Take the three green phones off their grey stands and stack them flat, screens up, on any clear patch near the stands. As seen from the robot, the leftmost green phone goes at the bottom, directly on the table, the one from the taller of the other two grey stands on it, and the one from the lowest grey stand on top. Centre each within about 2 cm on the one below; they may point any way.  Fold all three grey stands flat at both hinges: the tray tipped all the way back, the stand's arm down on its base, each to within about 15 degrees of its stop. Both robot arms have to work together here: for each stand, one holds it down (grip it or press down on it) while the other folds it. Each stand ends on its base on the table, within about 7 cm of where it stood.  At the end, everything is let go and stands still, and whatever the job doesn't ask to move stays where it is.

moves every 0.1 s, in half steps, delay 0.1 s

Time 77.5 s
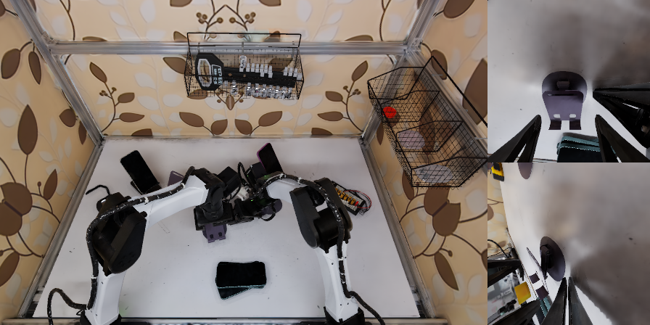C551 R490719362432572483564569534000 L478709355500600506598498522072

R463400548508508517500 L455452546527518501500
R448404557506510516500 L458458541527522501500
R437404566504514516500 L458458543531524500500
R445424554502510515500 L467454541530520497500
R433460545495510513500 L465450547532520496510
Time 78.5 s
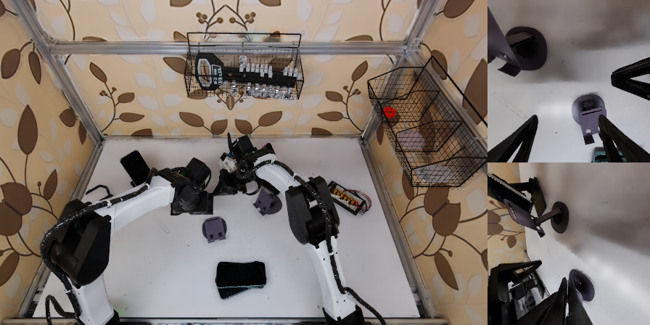C551 R476703381428570495567571521000 L462703367506596529600494499082

R404522545491506520500 L462444552538524495500
R418518530493502519500 L471446546534518496500
R419520527493500521500 L475442549534520494500
R416516530492500523500 L477440550539524494500
R408518538493502525500 L468440552539524494500
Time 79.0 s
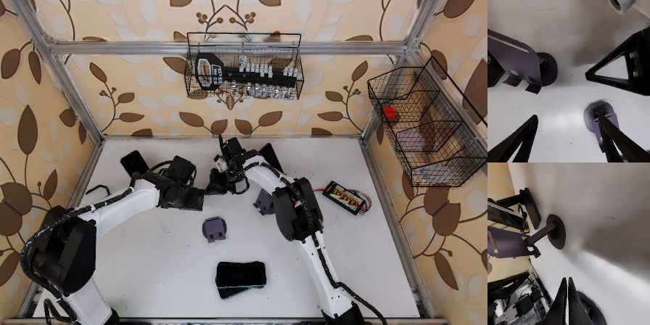C551 R467711387427568495568573510000 L455701372510591540599494488082

R406524529492502525500 L459434562547528494500
R409522518490500524500 L463428571552532491500
R423504509494496523500 L476434560545528493500
R443488498496494522500 L481442557545528493500
R460478488495492519500 L486450552543528493500
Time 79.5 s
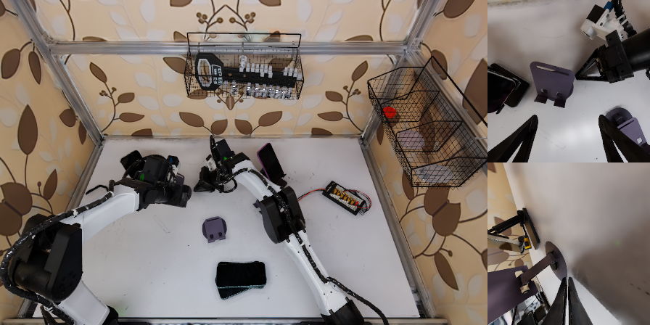C551 R456719395424565498565576503000 L445698379517583553597495476082

R464476489499490518500 L482458545541528492500
R464476489501490519500 L482452545539522494500
R464478489501488519500 L494450538537518493500
R464482487501488519500 L500452531533516494500
R464482487501488519500 L500458523528512495500
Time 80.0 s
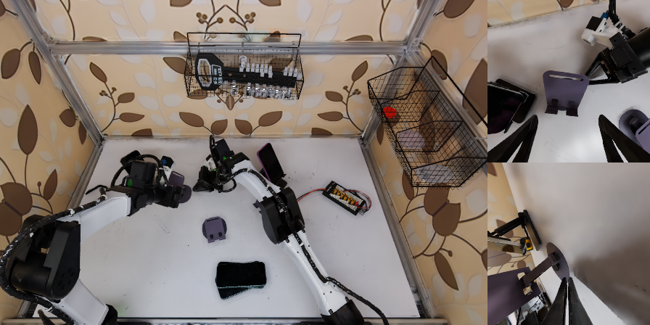C551 R455718395424564498564577501000 L440701383525577559594496465082

R468486488502488515500 L496458522526510494500
R476488490503490513500 L494458521524508494500
R485490496502494509500 L494458521524508494500
R496492499 L494456521524508496500
R501496502 L500452523522506495500
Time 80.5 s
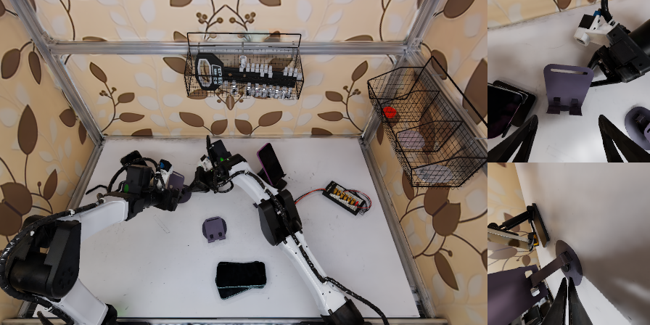C551 R451716394420559494559581504000 L439703382528575560592496462082

R503500503 L502450523522506495500
R503500503 L504448524522504495500
R503500503 L503450521519504497500
R503502503 L501452521519504497500
R504502501 L501452519517504496500
